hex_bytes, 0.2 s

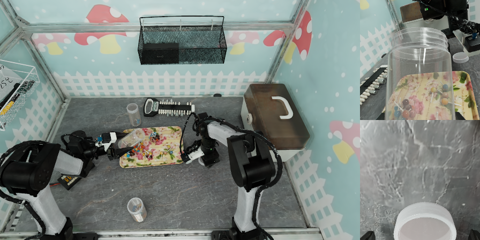R 122 839 453, 1 100 0, -36 0 93, 79. L -205 725 468, 94 5 34, 31 27 -91, 55. Camera 864, 1 78 63, 100 -1 0

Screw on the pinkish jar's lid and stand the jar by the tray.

8097F683782F802801362800800800800800800D78
